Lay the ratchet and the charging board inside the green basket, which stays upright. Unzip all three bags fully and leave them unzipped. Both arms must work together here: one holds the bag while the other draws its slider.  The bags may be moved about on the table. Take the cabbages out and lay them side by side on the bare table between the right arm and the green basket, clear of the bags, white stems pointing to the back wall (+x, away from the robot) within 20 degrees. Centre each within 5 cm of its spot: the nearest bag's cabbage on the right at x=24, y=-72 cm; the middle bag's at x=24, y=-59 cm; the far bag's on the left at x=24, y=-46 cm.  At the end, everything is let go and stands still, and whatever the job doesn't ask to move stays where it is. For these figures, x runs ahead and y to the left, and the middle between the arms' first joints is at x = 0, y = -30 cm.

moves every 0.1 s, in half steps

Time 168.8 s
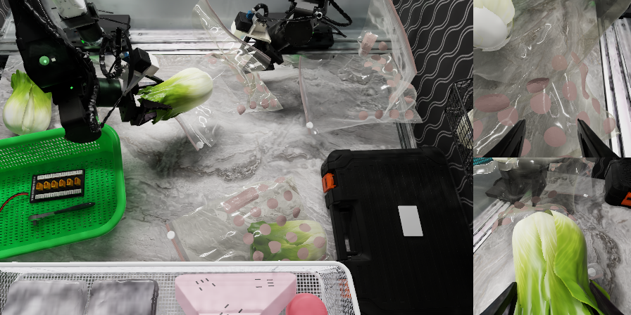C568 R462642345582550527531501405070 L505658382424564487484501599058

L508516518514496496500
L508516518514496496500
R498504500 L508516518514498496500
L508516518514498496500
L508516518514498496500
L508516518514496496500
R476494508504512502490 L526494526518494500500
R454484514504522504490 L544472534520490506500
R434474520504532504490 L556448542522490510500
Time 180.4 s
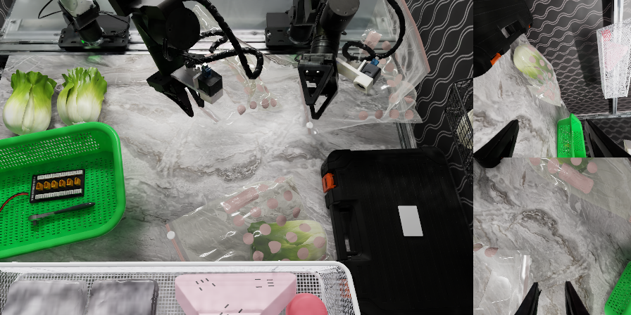C568 R481633331531586459432491428028 L540633330478522405462408487073

R552536508520470516500
R544552516522472518493
R544560516524472520493
R560560504522470518500
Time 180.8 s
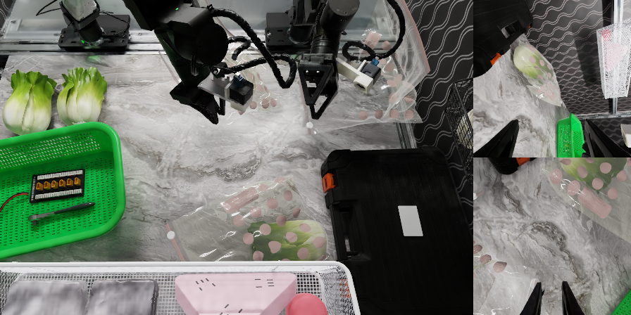C568 R494633325535588466443491418021 L540633330478522405462408487073

R550590514524476520500
R528616530526482524500
R508616538528488524500
R510612532524492520500
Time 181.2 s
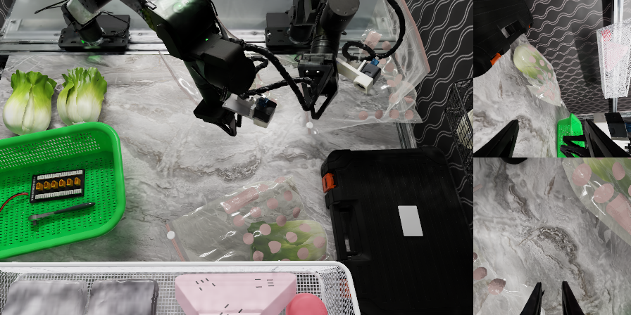C568 R501645325531592475450493413021 L540633330478522405462408487073

R516608524520496516500
R514598522516496514500
R498592536518498514500
R480584550518498516500
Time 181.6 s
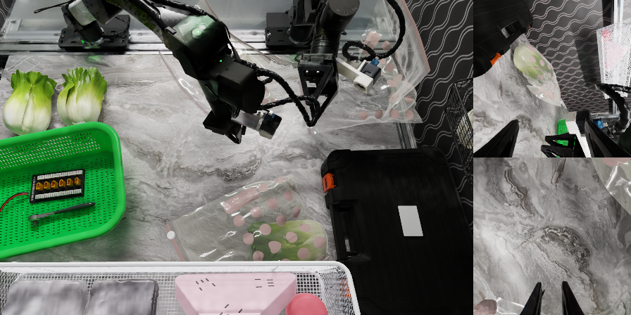C568 R503657327526594480452495412021 L540633330478522405462408487073

R456566566520498516500
R444530574516500514500
R446490570510500506500
R450470562
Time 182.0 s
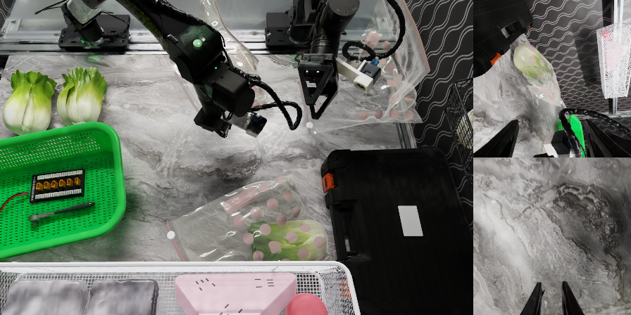C568 R495666335518598488453497412021 L540633330478522405462408487073

R466478544
R464496544506502502500
R464510542508502504500
R454518550510500508500
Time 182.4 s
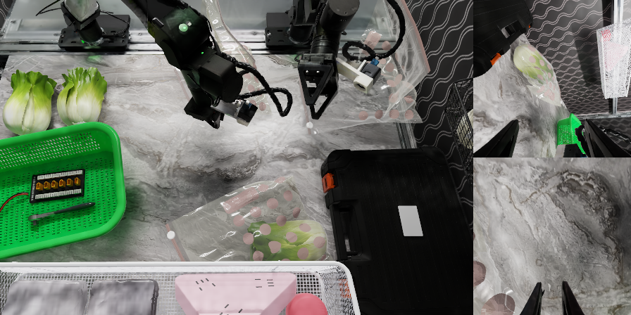C568 R490662340520597486453497412021 L540633330478522405462408487073

R458510546510500506500
R466502538508500504500
R470500534508500504500
R470504534508500504500
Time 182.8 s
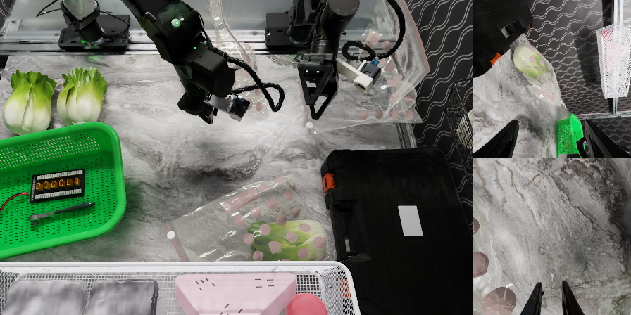C568 R486662343519597486453497412021 L540633330478522405462408487073

R468508534508502506500
R468508534510502506500
R468508532510502506500
R472508530508500506500
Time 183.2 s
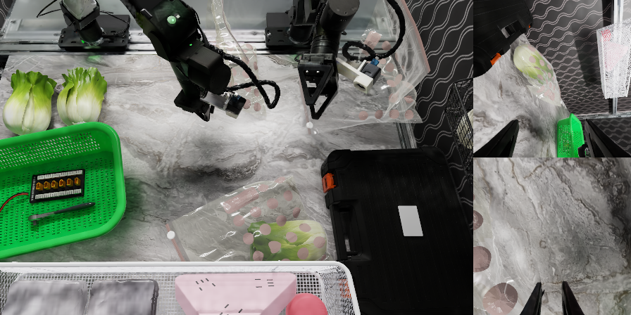C568 R484662345519597487453497412021 L540633330478522405462408487073

R474508528508500506500
R478508524508500506500
R480508522508502506500
R480508522510502506500
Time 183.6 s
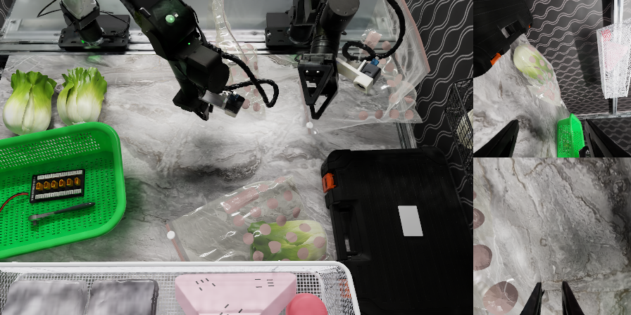C568 R484662345519597486453497412021 L540633330478522405462408487073

R480508524510502506500
R482508522508500506500
R486506518508500504500
R492502512
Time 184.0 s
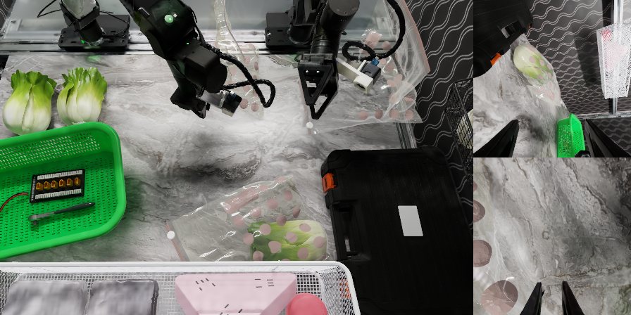C568 R482663347517598489453498412021 L540633330478522405462408487073

R496500506
hold
hold
hold
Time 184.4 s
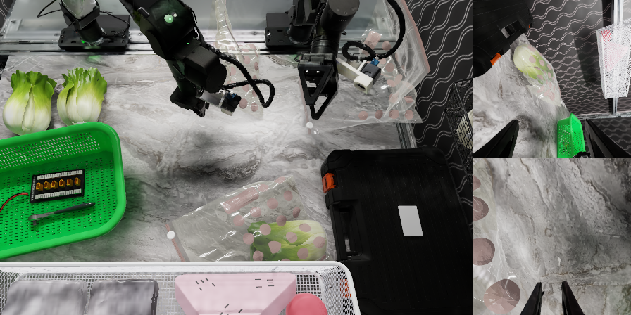C568 R481663348517598491453500412021 L540633330478522405462408487073

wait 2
R500490472498494498500
R498482448500488496500
R486462434496480488500
R474456430494474482500
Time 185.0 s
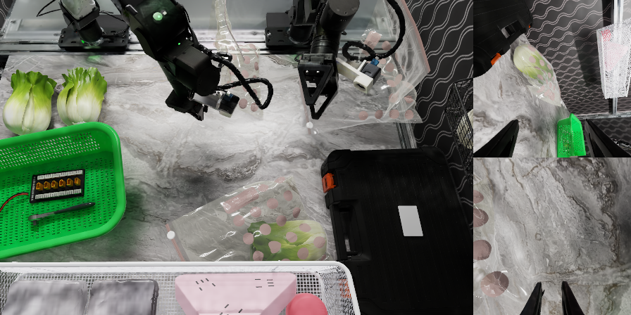C568 R480657341522597490456500410021 L540633330478522405462408487073

R474482464498476488500
R476472486496474486506 L488506474502490508500
R474458500494472482506 L474514448504480516500
R472456504494472480505 L470514434504476520500
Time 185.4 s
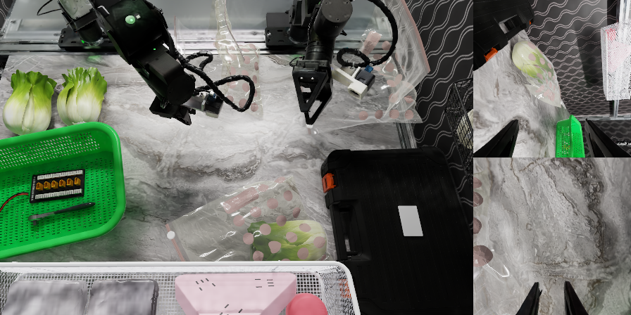C568 R474653338529595492465503406027 L536636326478525406465408483073

R468452494492472476506 L472514432502472522500
R468456490490474476505 L478504434498470522500
R470462492490472476500 L470504432498472522500
R474464498492470476500 L466514434500474520500
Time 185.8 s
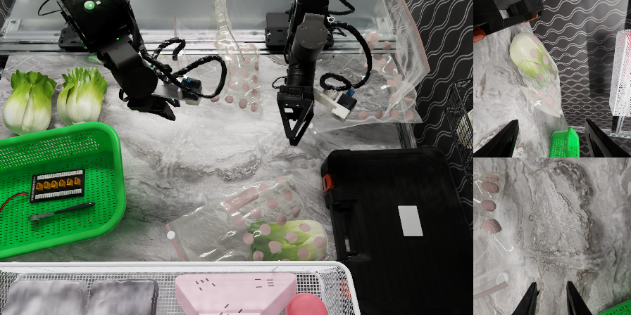C568 R466646337540591492474503404031 L529640315485528405474406476073

R476464498492470474500 L464524438502476520500
R476466502492472474500 L462530442504478518500
R478470510492472474500 L462540446504478518500
R478472518494470472500 L462544448504480516500
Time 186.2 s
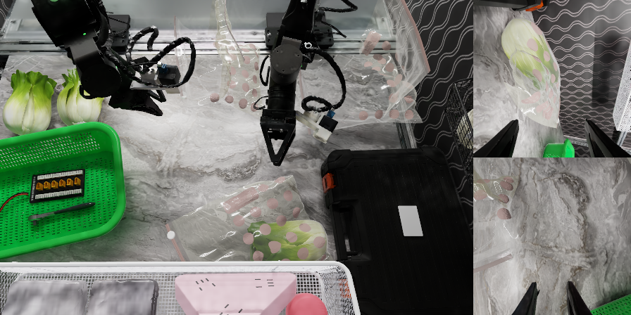C568 R460640337551586493483502401031 L520645305490530405483405472073

R482474520494470472500 L462550452506480516500
R476478520496472470500 L466554450506480514500
R474480524496474472500 L468554450506478512500
R476486522498478476500 L478548458506480510500
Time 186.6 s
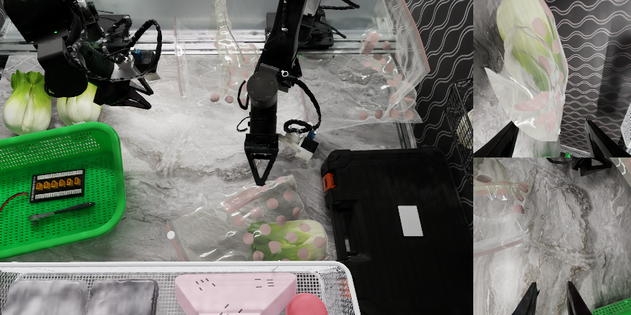C568 R454637339561579497493501400031 L513652295495531405491405469073

R490490518498482482500 L490544462504480506500
R504494512500486488500 L502540466504480504500
R508500510502490492500 L504540468506482502500
R508502506502492494500 L506538482506486500500
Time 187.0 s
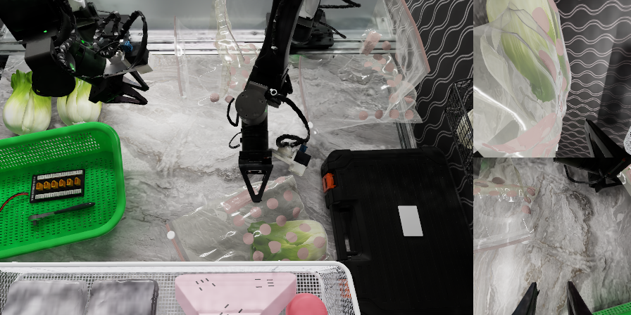C568 R453635341565576498497500400031 L511654289501530405495405470073

R506504504502494496500 L504536488508490500500
R504504504502494496500 L504538492508490498500
R504506502 L502538490508492498500
R502506500 L502540490508492498500
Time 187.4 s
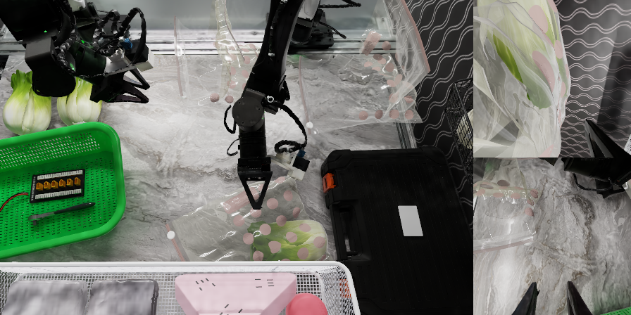C568 R454635341567574500500500400031 L511655285504529404498404471074

R500508498 L504540492510492498500
R500508498 L504540492510492498500
R500508498 L504540494510492496500
R500506498 L504540500510494496500
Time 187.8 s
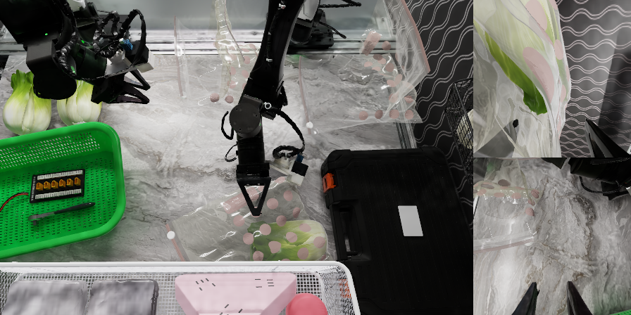C568 R454635341567574501501501400031 L511655282506529404499404471074

L506540504510494496500
L506538508510496496500
L504536508508496498500
L504534508508496498500
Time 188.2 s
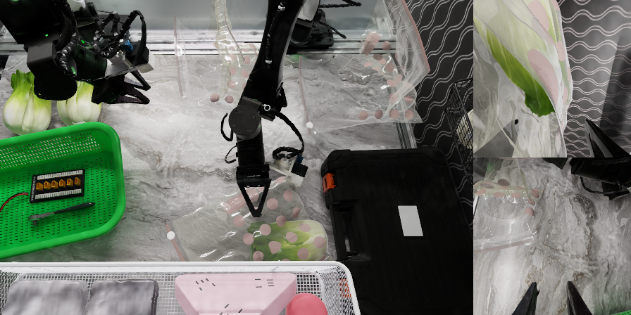C568 R454636341567574501501501400031 L511656282507529405498405470074

L504534508508496498500
L502528508508498498500
L502520506506498498500
L502510506
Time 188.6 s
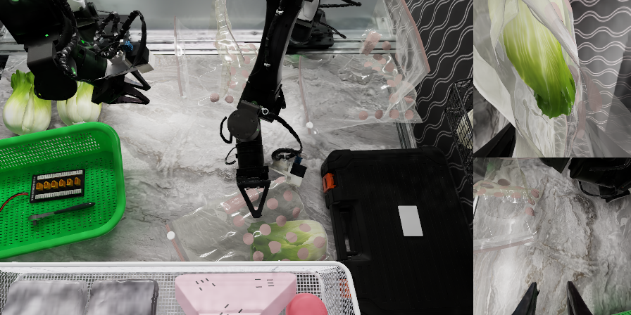C568 R454636341567574501501501400031 L512659282509532406498405468074

L502506504
L500506502
L500504502
L500504502
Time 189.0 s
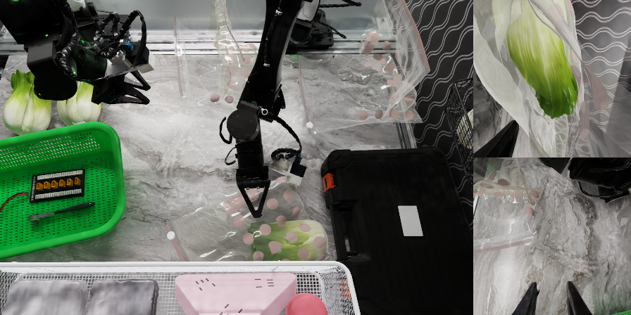C568 R454636341567574501501501400031 L512660282509533406498406467074

hold
hold
L500502502500502500494
L500502502500502500494
L500502502500502500488
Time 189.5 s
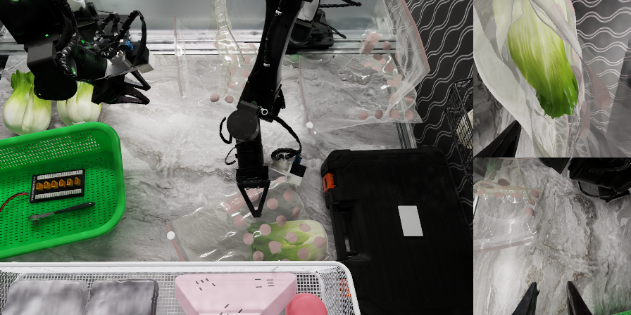C568 R454636341567574501501501400031 L512660283509533406498406467066

L500500502500502500488
L500500500500502500488
L500498500500502500488
L500502500500502500488
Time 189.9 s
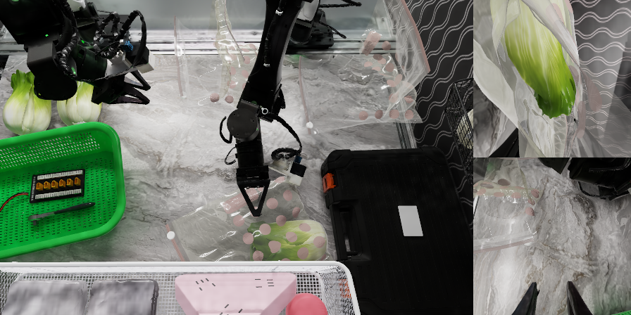C568 R454636341567574501501501400031 L512659282509531405499405468049

L500506502502502498488
L500508502504500498488
L502508502504500498488
L502508502504500498494
